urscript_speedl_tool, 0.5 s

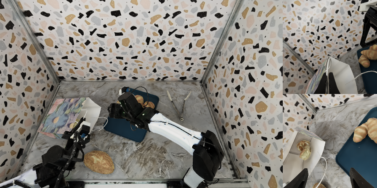R -121 640 450, -60 56 56, 79 52 33, 72. L -256 598 356, 10 -9 99, 82 58 -3, 3. Camera 879, 1 76 65, 100 -1 0

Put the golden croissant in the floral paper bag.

speedl(in_tool([0.045, 0.212, 0.128, -0.40, -0.24, -0.56]), a=5) # right
rq_move(53) # right
speedl(in_tool([0.000, 0.000, 0.000, 0.00, 0.00, 0.00]), a=5) # left
rq_move(255) # left
